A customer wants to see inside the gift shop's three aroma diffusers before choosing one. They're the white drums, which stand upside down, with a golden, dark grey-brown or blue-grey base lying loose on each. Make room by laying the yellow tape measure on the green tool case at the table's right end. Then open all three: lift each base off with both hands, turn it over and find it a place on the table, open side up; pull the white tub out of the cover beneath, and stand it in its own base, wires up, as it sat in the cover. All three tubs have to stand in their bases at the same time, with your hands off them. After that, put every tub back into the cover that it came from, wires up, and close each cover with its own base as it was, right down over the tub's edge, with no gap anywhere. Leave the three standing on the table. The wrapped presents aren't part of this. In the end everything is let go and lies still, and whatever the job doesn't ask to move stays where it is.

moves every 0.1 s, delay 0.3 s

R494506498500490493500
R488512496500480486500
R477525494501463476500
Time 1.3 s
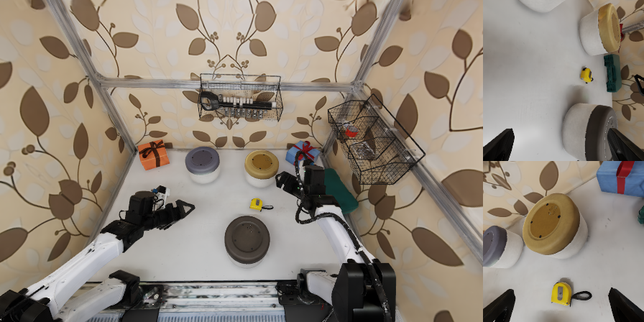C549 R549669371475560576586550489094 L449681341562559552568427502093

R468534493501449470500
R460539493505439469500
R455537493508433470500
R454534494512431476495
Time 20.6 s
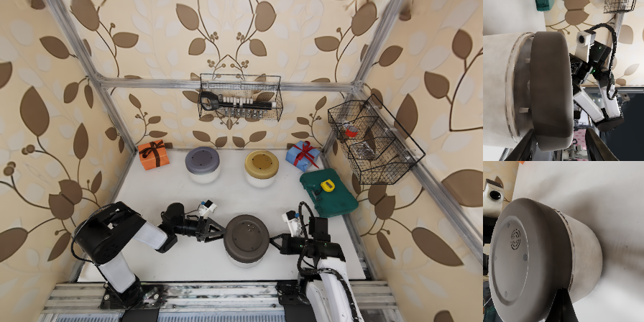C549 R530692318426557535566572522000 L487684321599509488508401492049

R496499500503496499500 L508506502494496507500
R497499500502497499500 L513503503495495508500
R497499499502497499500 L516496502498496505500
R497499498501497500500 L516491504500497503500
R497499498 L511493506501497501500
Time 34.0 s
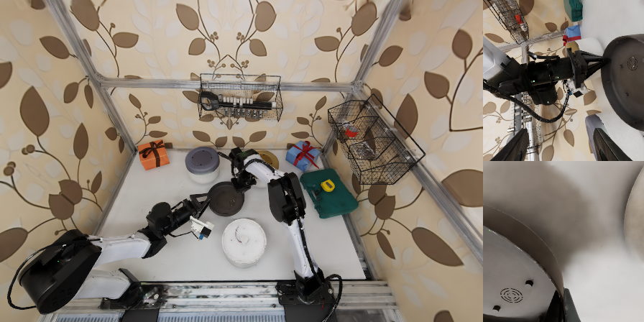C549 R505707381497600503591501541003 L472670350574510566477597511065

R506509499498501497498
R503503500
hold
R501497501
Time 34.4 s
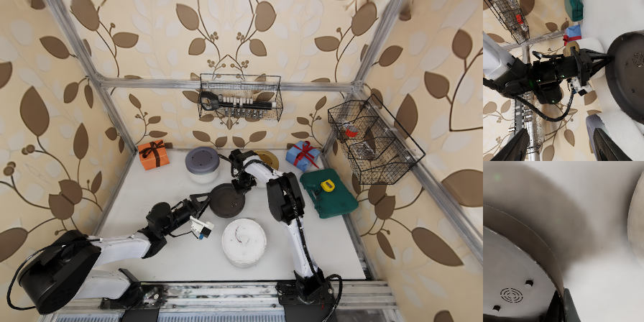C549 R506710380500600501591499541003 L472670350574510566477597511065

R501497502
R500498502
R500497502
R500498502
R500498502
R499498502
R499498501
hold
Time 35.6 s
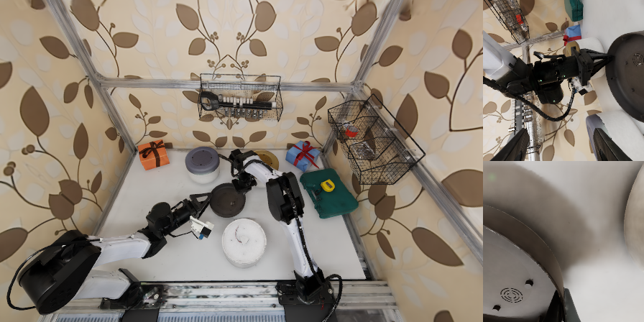C549 R506710381501600502592498540003 L472670350574510566477597511065

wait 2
R500501498500500500522 L507501506499503499500
R500501498500500500522 L513501511498506498500
R502495495498500499516 L526505531494510498500
R504489490496500498500 L536504548492512496500
R503473492497500499500 L543504562491514495506
R500457496500500501500 L544510563488514495506
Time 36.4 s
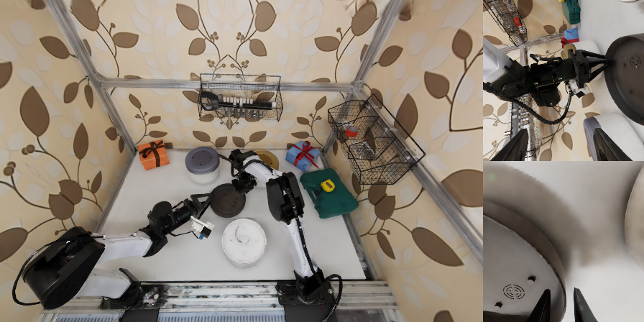C549 R506710381501600502592499540023 L473673351576513564476597509065

R509445488503502508500 L544515562486515496505
R520440475504505513500 L544518561484515496500
R538435471505511523495 L543517563485514496500
R546432482508516532495 L541516564487512496500
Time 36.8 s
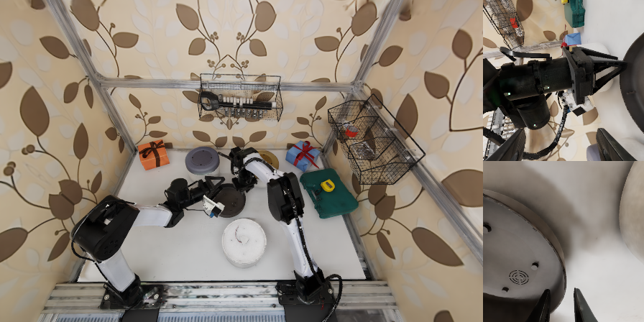C549 R507705380501600499592500540024 L485674373583513555481598505071

R552439512513522540491 L531524546491508497500
R552447536516524545493 L521532528494504498500
R547460558519522544492 L512536509494502500500
R541469569520518541500 L509531504495502501500
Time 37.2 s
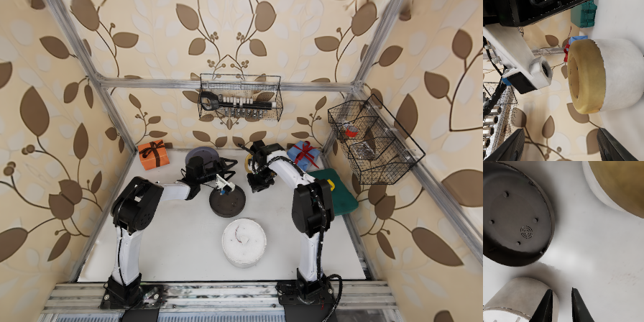C549 R522686371480598502595519525018 L497675396589512544487599501072

R534478574520514535500 L508516503497502500500
R531487579519510530500 L507506503
R529498582516507523500 L507504502
R529503582515506517500 L506507501
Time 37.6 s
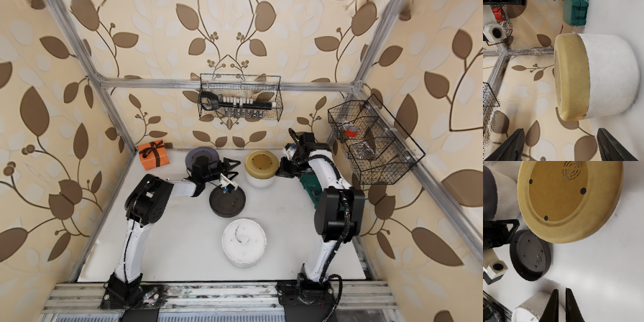C549 R544674386449581528585553501007 L500684400590515542486599496072

R527510581514504512493 L506507501
R525516579513503508493 L506507501
R513521555511501505500 L505507501
R504526531509500502500 L503506501
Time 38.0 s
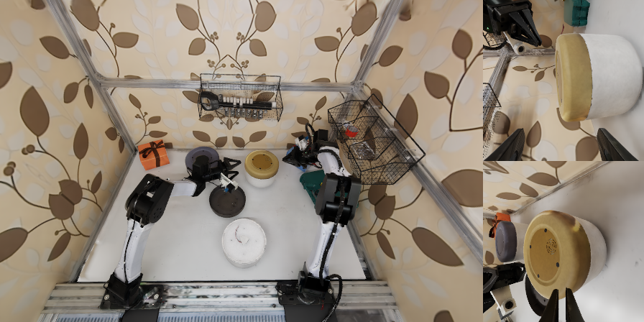C549 R555678411437565542571570499004 L500683400590514541486599496072

R496522508504499502500 L502503500
R495515503503498501500
R496507504504498501500 L502498499
R497503504504498501500
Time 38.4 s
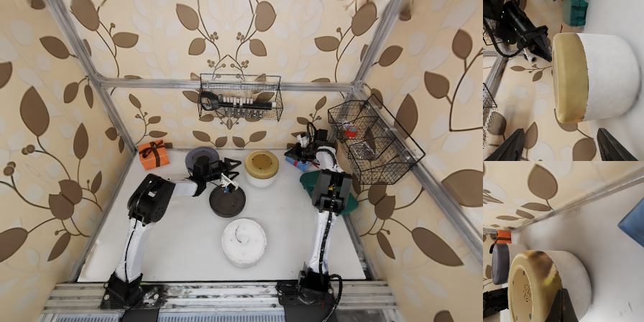C549 R560687426435559548568574500000 L501685401590515541486599495072

R497503504503499501500
R497502504503499501500
R497502503503499501500
R497502503503498501500
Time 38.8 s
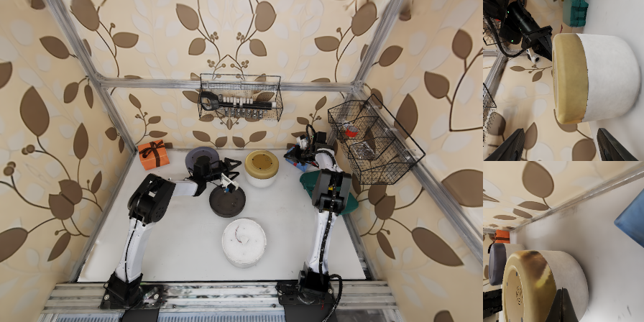C549 R559689426435559548567574501000 L501685401590514540487599495072

R497501503
R498500503
R499501502
R499502501
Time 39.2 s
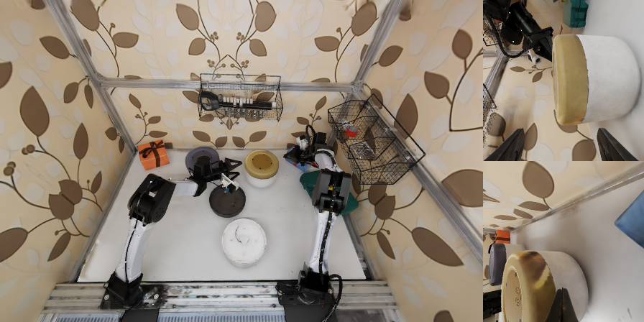C549 R559690426435558549567574502000 L501685401590514540487599495072

R499502501
hold
hold
hold
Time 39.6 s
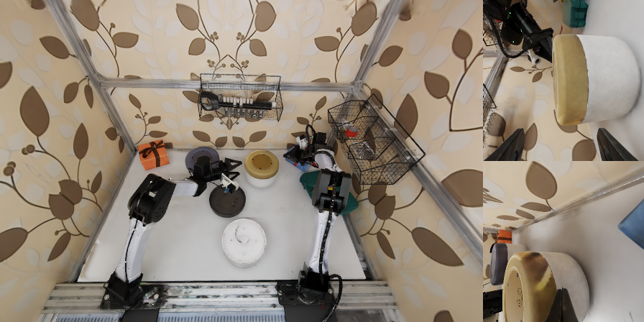C549 R559690427434557549566575503000 L501685401590514540487599495072

R500497500
R500497500
R500498500
R500498500
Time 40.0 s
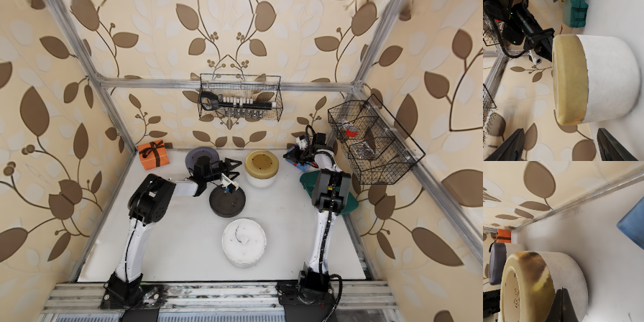C549 R559691427434557549566575503000 L501685401590514540487599495072

R500498500
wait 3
R498499500500501499500 L502501502
R497499501501501499500 L504502503500499500500
R492501500 L510503506
R488504498 L516507508
R486505494 L518511508
R486501493 L518516507496499502500
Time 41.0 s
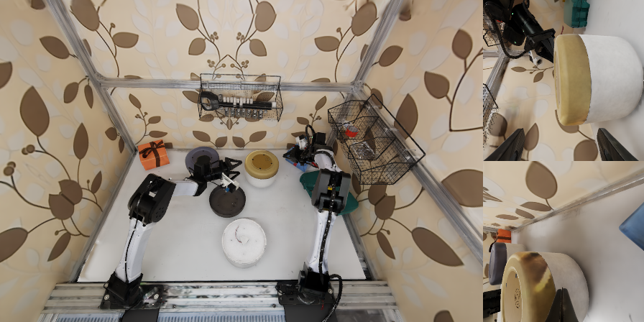C549 R558690427434556549567574505000 L502684401591513540487599496072

R491491496503502499500 L512516506496498502500
R496483499504502498500 L508514506496498501500
R501480502505503498500 L502513504496498501500
R503482501504503498500 L500512504497498501500
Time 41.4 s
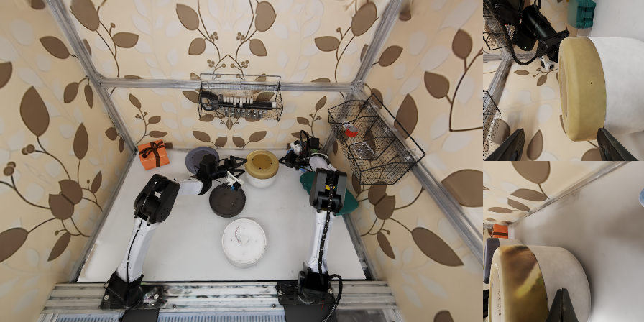C549 R553698424432558545566576502000 L508683403591512540488599498072

R502485500503503498500 L499511503497499501500
R502486500502502498500 L499511503497499501500
R502486500502502498500 L499511503497499501500
R502486500502502498500 L499512502497499501500
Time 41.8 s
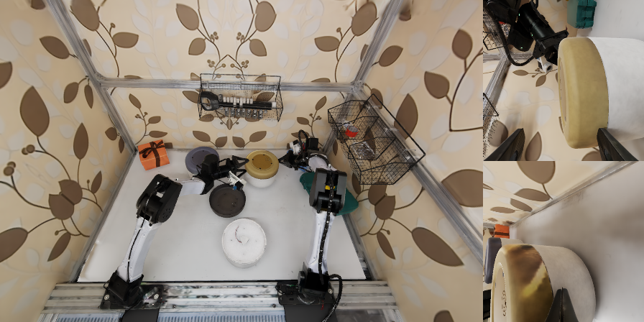C549 R552697424432557546566575503000 L510684404591512540488599498072

R502487499502502499500 L499511502497499501500
R501491500 L499508501
R501498500 L499503501
R500503500
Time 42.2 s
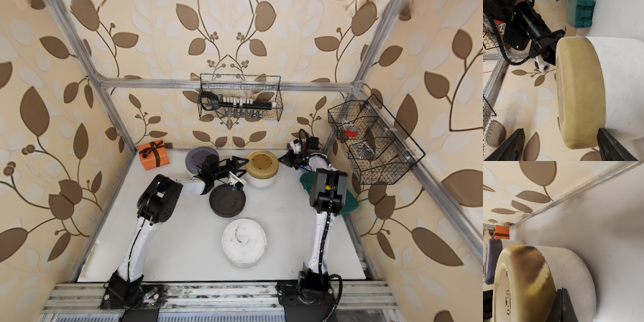C549 R552694424433557548566575503000 L510685404591513540488599497072

R500505500 L499498501
R500504500
R500503500
R500503500
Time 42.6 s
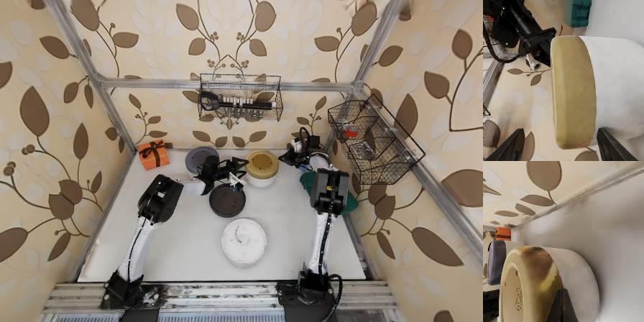C549 R552692424434557549567574504000 L509687404590514540487599495072

R500503500
R500503500
R500503500
R500503500
R500503500
R500503500
R500503500
R500502500
R500502500
R500502500
R500502500
R495502497498498501500
R490502495497497502500
R488502494497497502500
R486501495498496503500
R490501496499497502500
R493501497499498502500
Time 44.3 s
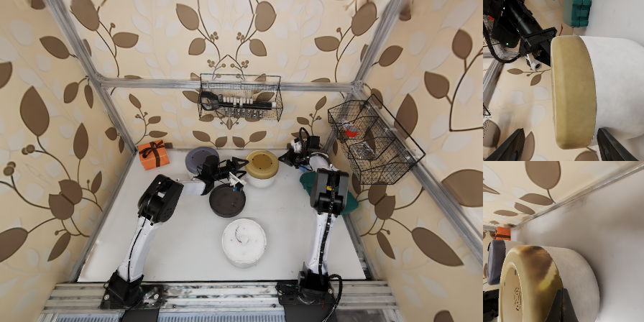C549 R552692424434557549567575503000 L509687404590514540487599495072

R493501497499498502500
R493501497499498502500
R493501497499498502500
R493501497499498502500
R493501497499498502500
R494501497499498502500
R494501497499498502500
R495501497
R496501497
R496501497
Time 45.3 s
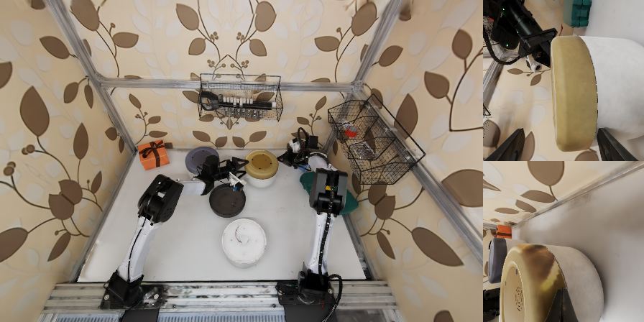C549 R550693423433557548566575504000 L509687404590514540487599495072

R496501497
R496501497
R496501497
R496501497
R500501499
R504501500500501500500
R504501501
R504501501
R504501501 L501497499
R504501501 L501495499502501499500
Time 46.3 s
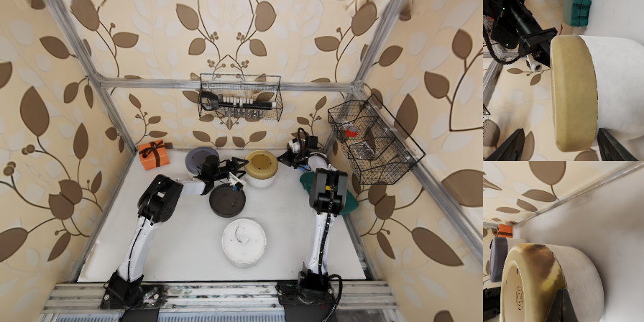C549 R550693423432556547566575504000 L509687404590514541487599495073

R504501501 L501493499503502498488
R504501501 L501491498504502498488
R504501501 L501489499505502497484
R504501501 L502486498506503497491
R503501500 L503485498506502496491
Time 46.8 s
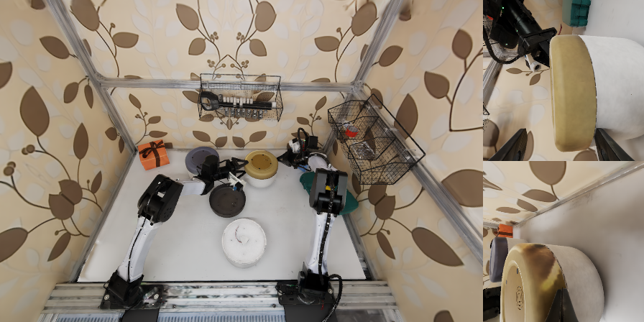C549 R550693423432556547565575504000 L509687404590514541487599494068

R501501500499500500500 L503485498506502496495
L503485498506502497500
L503487498506502497500
L503487498506502497500
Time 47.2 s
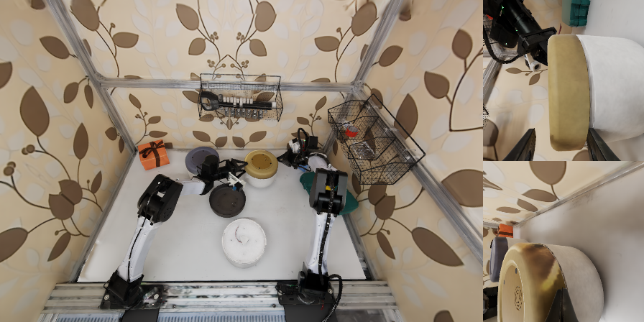C549 R550693423432556547565576504000 L509687404590515540487599494050

L503487498506502497500
L503488498505502497500
L502491498504501498500
L502495499
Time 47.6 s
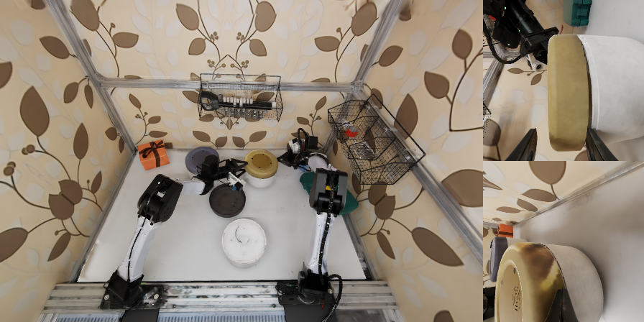C549 R550693423432556547565576504000 L509686404591513540488599495048

R501498501 L501498499
R501497502
R501497502
R502497502
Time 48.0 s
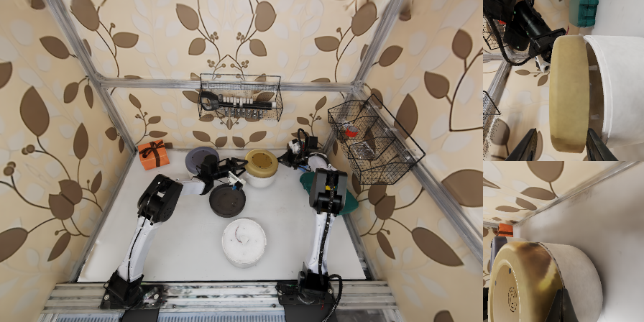C549 R550693422431557546565576503000 L509684404591509540490599500048

R501497502
R501497502
R501497502
R501498502
R501497502
R501498502
R501498502
R501497502
R501498502
R501498502
R501498502
R501498502
R501498501
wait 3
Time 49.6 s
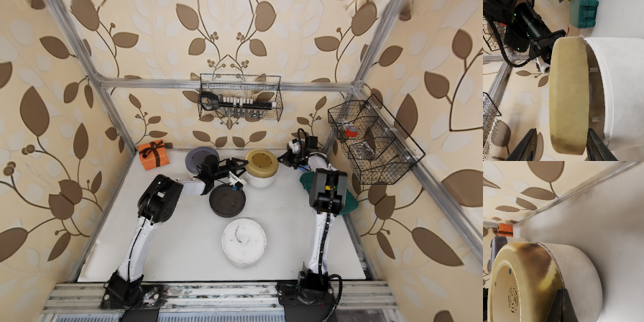C549 R550693423431557546565576503000 L510684404591509540490599500048

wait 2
R499500499 L500502502498499501500
R497500498499500500500 L502505504496499502500
R496500497 L506504506495498503500
R496501497 L511501508495498503500
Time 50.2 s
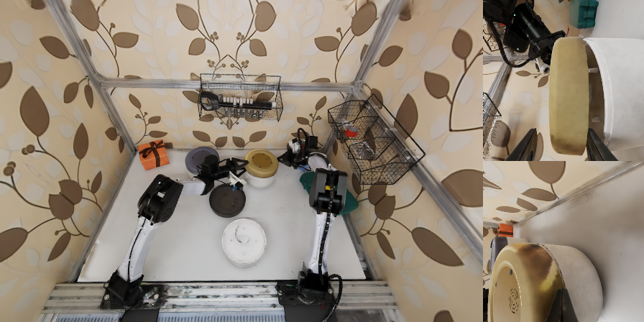C549 R550693423432556546565576504000 L510684404591510539490599500048

R496501497499499501500 L514495509497499501500
R495501496 L515492507499500500500
R495501495 L511498504
R495501495 L507507502
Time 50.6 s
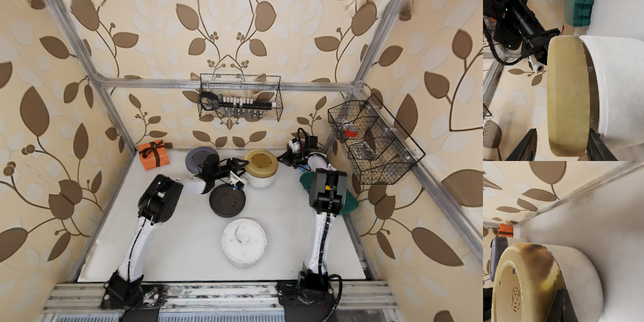C549 R550693423432556547565576505000 L511685405590514541487599495048

R495501495 L504511502
R495501495 L503511503
R495501495 L503510503
R495501495 L503509503
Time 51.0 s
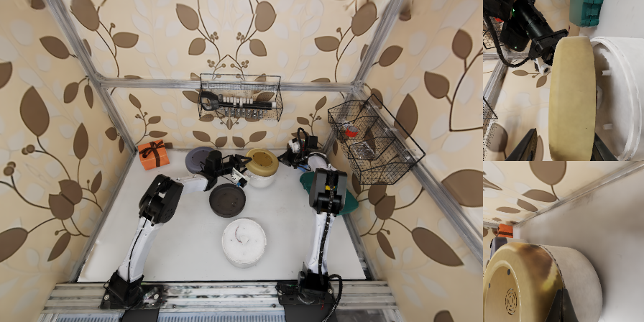C549 R550693423432556547565576505000 L513681406591513540487599496048

R496500496 L503509503
R496498497 L502510502
R497497498 L501509500
R497497498 L501504500
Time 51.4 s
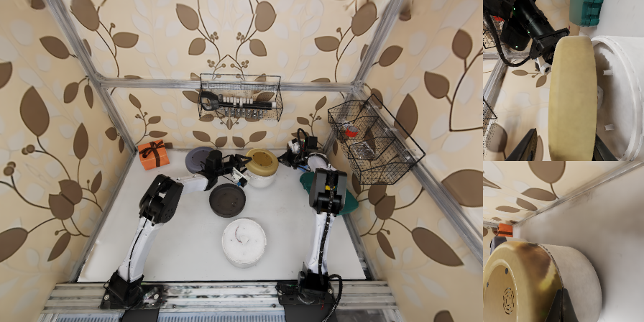C549 R549694423432556546565576504000 L514681406590513540487599496048

R497497498
R498498498 L501497500
R498497498 L501497500
R498497499 L500497500
